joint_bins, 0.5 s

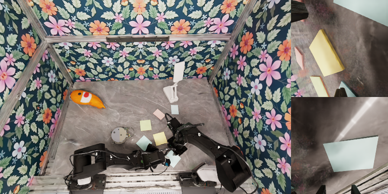R joints 30 77 42 -58 -15 85, 139 -176 64, -17 21 -96, -81 -58 2, 30. L joints -79 106 53 -5 -32 48, 166 -75 43, 61 -34 -71, -63 33 -70, 0. Camera -111 -15 988, 57 -1 -82, -2 -100 0

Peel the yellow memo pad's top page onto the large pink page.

132 155 147 145 128 164 81 128 128 128 128 128 128 0
